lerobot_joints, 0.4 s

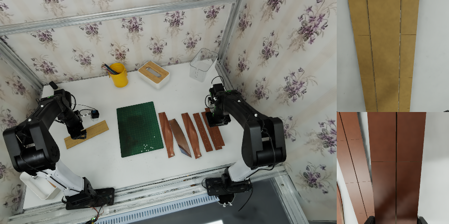R joints 3 94 61 -58 2 0, 275 -289 75, 2 -3 -100, 6 -100 3, 35. L joints 12 105 73 -59 0 78, 315 373 66, -1 0 -100, -91 -41 1, 87. Camera -96 -36 877, 50 -3 -86, -9 -100 -1
{"right_j1.pos": 3.3, "right_j2.pos": 93.6, "right_j3.pos": 61.2, "right_j4.pos": -57.6, "right_j5.pos": 1.7, "right_j6.pos": 0.2, "right_grip.pos": 39, "left_j1.pos": 12.3, "left_j2.pos": 104.7, "left_j3.pos": 72.9, "left_j4.pos": -58.9, "left_j5.pos": -0.2, "left_j6.pos": 78.4, "left_grip.pos": 98}

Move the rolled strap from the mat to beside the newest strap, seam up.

{"right_j1.pos": -8.3, "right_j2.pos": 92.8, "right_j3.pos": 54.0, "right_j4.pos": -44.5, "right_j5.pos": -0.6, "right_j6.pos": -16.6, "right_grip.pos": 34, "left_j1.pos": 12.3, "left_j2.pos": 104.7, "left_j3.pos": 72.9, "left_j4.pos": -58.9, "left_j5.pos": -0.2, "left_j6.pos": 78.4, "left_grip.pos": 99}
